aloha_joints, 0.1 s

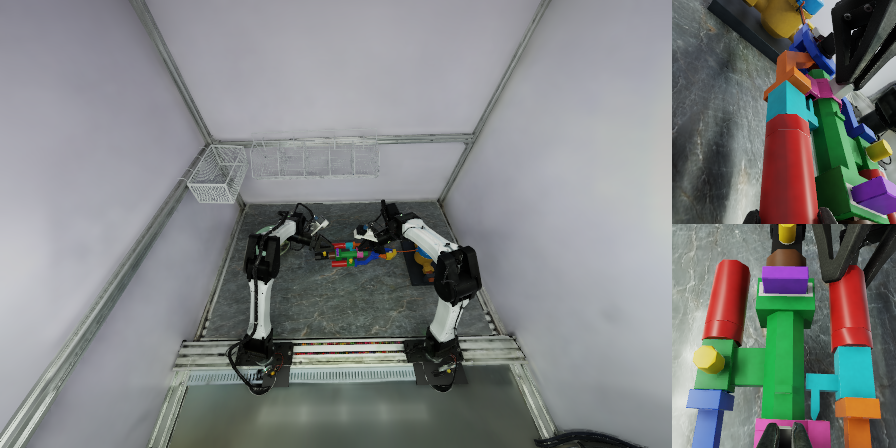R joints 17 109 87 -55 -48 -68, 348 -63 148, -5 76 -65, 100 4 -4, 8. L joints -11 132 98 -58 75 47, 387 62 110, -21 -95 -24, -73 -1 69, 24. Camera -108 38 889, 62 0 -78, -2 -100 -1
[-0.199, 2.296, 1.714, -1.014, 1.310, 0.823, 0.26, 0.302, 1.896, 1.523, -0.952, -0.832, -1.187, 0.08]

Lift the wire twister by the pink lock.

[-0.207, 2.301, 1.722, -1.037, 1.314, 0.856, 0.00, 0.348, 1.891, 1.518, -0.898, -0.834, -1.143, 0.00]
